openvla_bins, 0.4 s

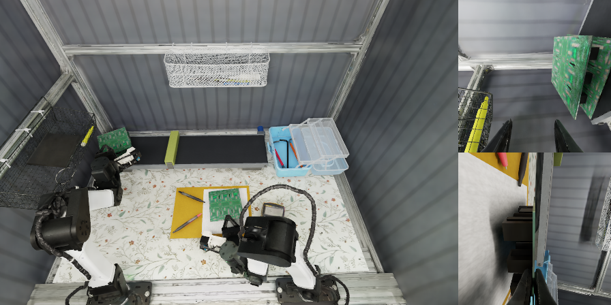R -3 254 871, -19 -63 76, -5 -76 -64, 2. L -490 -4 918, -43 -63 64, 5 70 72, 41. Camera 891, -1 -63 -78

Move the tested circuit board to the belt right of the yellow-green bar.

131 111 114 136 148 129 0 128 128 128 128 128 128 119
